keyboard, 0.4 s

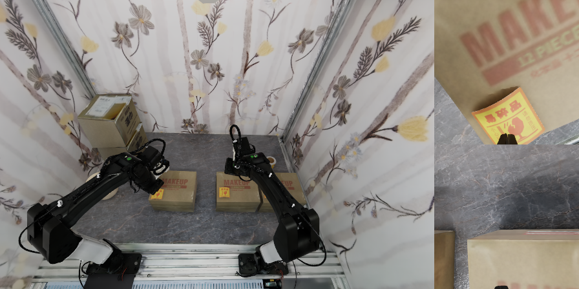R 86 688 458, -25 87 43, 96 29 -2, 0. L -248 716 365, 9 99 13, 87 -2 -50, 0. Camera 883, 2 75 67, 100 -3 0

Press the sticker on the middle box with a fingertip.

R> a40 f2 s20 k3 q2 j1 L> f4
